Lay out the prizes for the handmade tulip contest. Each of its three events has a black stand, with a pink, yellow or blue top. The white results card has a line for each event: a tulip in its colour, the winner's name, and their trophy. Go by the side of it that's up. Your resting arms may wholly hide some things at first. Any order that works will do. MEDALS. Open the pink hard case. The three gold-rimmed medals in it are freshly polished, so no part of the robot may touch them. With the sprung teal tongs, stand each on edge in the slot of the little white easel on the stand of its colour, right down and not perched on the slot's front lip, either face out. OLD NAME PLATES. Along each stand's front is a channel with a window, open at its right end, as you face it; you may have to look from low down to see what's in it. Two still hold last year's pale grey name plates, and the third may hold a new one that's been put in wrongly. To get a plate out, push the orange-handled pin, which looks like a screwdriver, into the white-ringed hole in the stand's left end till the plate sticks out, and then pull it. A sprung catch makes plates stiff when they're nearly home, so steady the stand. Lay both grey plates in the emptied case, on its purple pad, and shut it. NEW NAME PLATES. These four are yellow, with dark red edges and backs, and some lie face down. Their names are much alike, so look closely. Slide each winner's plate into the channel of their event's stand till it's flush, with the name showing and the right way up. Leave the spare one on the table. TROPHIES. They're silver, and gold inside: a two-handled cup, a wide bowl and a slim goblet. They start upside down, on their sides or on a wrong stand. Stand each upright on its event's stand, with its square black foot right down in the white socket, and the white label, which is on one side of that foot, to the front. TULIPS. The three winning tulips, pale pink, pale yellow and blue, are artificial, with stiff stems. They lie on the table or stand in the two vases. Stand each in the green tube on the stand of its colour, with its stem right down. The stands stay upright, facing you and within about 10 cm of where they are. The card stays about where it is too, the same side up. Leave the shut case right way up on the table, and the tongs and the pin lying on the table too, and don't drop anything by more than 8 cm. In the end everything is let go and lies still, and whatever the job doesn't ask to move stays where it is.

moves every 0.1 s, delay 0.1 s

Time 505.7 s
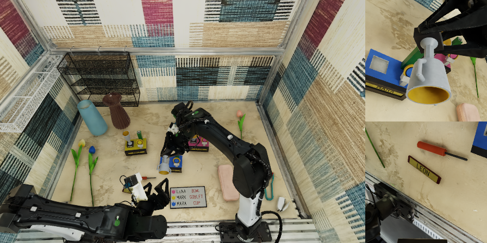C551 R481674343438576479578563500031 L478669315527533591581441497079

hold
hold
hold
hold
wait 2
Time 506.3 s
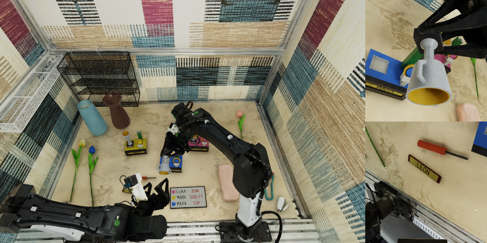C551 R481673343438576478577564501031 L478669315527533591581441497079

hold
hold
L504503509
L507505518501500500500
L507506517
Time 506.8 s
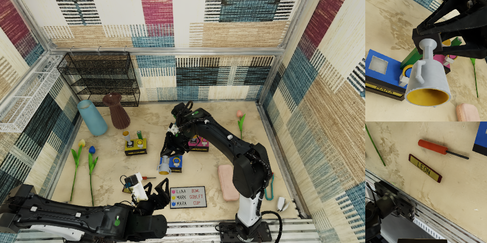C551 R481673343438575478577564501031 L478669316526532591581441497079

L510506516500502499500
L514504513500504498500
L512504512500503498500
L511504506500503498500
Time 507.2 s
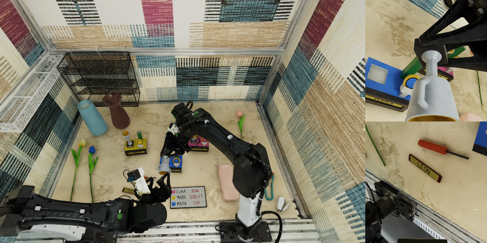C551 R481673343438575478577564501031 L479671321525531591581442498079

L509503502500503499500
L508504504
L507506508
L507507510
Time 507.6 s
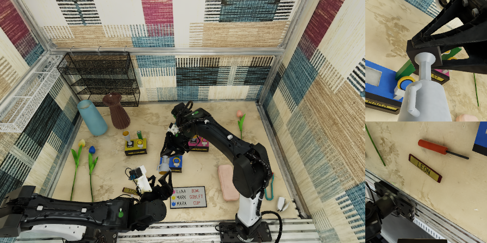C551 R481673343438575478577564501031 L480671323527530591580441496079

L507508509
L508507507
L508506507
L508506508
